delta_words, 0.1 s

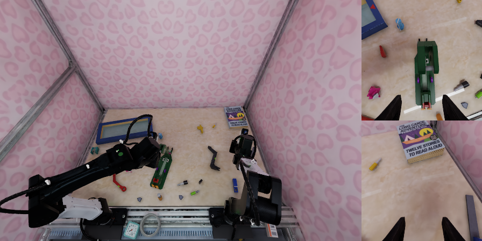R 329 790 472, 24 61 76, 95 0 -30, 49. L -146 676 339, 19 84 51, 95 -2 -31, 55. Camera 884, -1 77 64, 100 2 0

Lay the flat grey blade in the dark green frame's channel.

R right 7 down 13 near 17 tipnear 9 tipleft 4 close 15 L left 22 down 32 away 3 tipnear 5 cw 3 open 1
